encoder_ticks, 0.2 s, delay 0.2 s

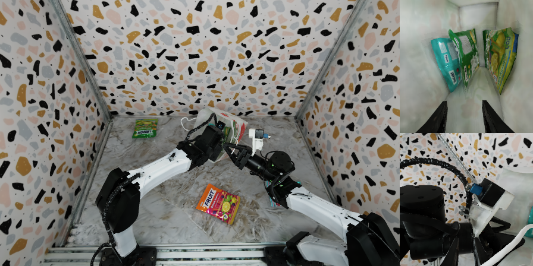R joints 28 70 34 43 -26 43, 303 -53 312, 57 81 10, 67 -39 -64, 19. L joints -45 102 83 -25 -20 -2, 387 -6 210, 72 -25 -65, -48 -85 -20, 41. Camera -126 62 895, 64 -2 -76, -1 -100 2
2371,2842,2435,2532,1753,2537,19,1531,3206,2995,1760,1825,2024,41

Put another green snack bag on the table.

2372,2843,2432,2528,1762,2563,16,1559,3318,3032,1878,1792,2039,42
